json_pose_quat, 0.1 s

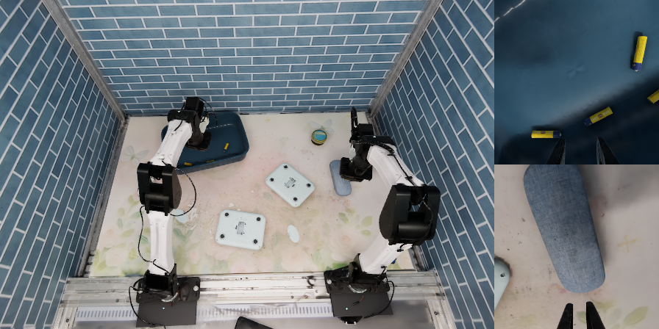R 338 -337 97, 9 -2 -100, -27 -96 0, 9. L 508 212 96, 24 -5 -97, -27 -96 -2, 23. Camera -112 43 980, 51 -1 -86, -4 -100 -1
{"right": {"position": [0.338, -0.337, 0.097], "rotation": [0.005, 0.990, -0.134, 0.045], "gripper": 0.009}, "left": {"position": [0.508, 0.212, 0.096], "rotation": [0.007, 0.983, -0.134, 0.124], "gripper": 0.023}}

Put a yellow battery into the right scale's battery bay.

{"right": {"rotation": [0.005, 0.990, -0.134, 0.046], "gripper": 0.000}, "left": {"position": [0.536, 0.166, 0.093], "rotation": [0.026, 0.973, -0.152, 0.173], "gripper": 0.022}}
